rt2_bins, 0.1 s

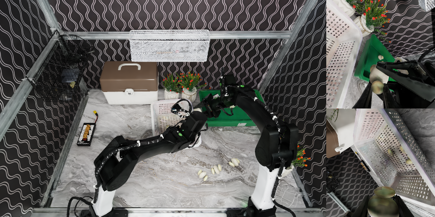R 426 -108 189, 15 73 -67, -54 -51 -67, 39. L 398 -97 197, 87 -32 -37, 15 -54 83, 17. Camera -124 56 884, 63 0 -78, 0 -100 0

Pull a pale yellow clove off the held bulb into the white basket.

0 128 127 128 127 128 128 175 123 134 128 133 129 126 229
